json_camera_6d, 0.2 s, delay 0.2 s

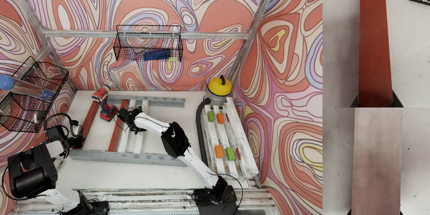R -118 123 993, 15 21 97, 99 -7 -14, 33. L -474 183 923, 3 -1 100, 100 5 -3, 30. Camera 872, 1 -63 -77
{"right": {"position": [-0.118, 0.123, 0.993], "rotation": [-0.035, -0.975, 0.220, 0.988, -0.067, -0.140], "gripper": 0.033}, "left": {"position": [-0.474, 0.183, 0.923], "rotation": [0.051, -0.999, -0.011, 0.998, 0.051, -0.027], "gripper": 0.030}}

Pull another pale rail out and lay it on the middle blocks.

{"right": {"position": [-0.098, 0.104, 0.988], "rotation": [0.035, -0.989, 0.141, 0.996, 0.023, -0.089], "gripper": 0.000}, "left": {"position": [-0.466, 0.211, 0.929], "rotation": [0.012, -0.997, 0.080, 0.999, 0.008, -0.051], "gripper": 0.000}}
